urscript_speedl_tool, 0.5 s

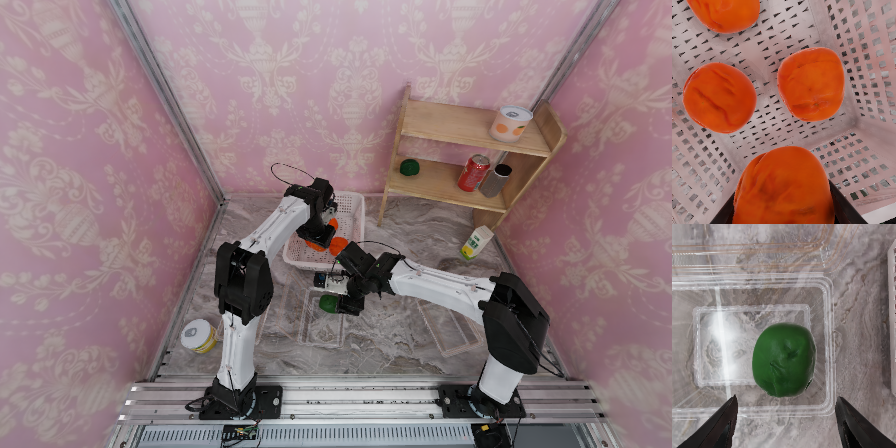R 13 710 295, -44 90 5, 12 0 99, 72. L -53 667 469, 11 98 15, 87 -3 -48, 54. Camera 798, 0 77 63, 100 0 0

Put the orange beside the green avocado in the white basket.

speedl(in_tool([0.000, 0.000, 0.000, 0.01, 0.00, 0.00]), a=5) # right
rq_move(62) # right
speedl(in_tool([-0.010, -0.003, 0.088, 0.01, -0.02, -0.08]), a=5) # left
rq_move(131) # left
